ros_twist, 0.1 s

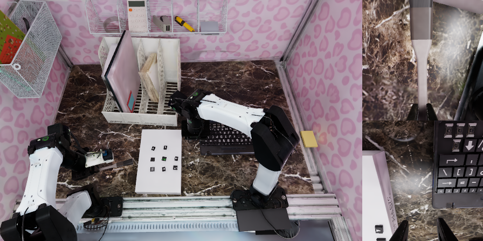R 226 -82 97, 0 -3 -100, -4 -100 3, 33. L 122 293 92, 4 -26 -96, -98 -20 1, 10. Camera -137 -27 875, 50 0 -87, -4 -100 -2

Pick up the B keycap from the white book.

right_twist: {linear: {x: -0.045, y: 0.144, z: -0.006}, angular: {x: 0.02, y: 0.04, z: -0.05}}
right_gripper: {position: 0.034}
left_twist: {linear: {x: 0.000, y: 0.000, z: 0.000}, angular: {x: 0.00, y: 0.00, z: 0.00}}
left_gripper: {position: 0.000}
